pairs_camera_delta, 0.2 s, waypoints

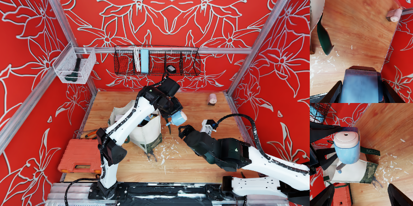R 146 144 659, -28 -20 94, 66 66 34, 82. L 107 47 746, 47 33 82, 79 -56 -23, 61. Camera 880, 0 -65 -76

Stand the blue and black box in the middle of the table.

R: position x=+14 y=-1 z=+0 rotation rx=+1.4 ry=+2.4 rz=+0.5 grip=+1 | L: position x=+9 y=+19 z=+4 rotation rx=-5.2 ry=-1.6 rz=-1.9 grip=-41
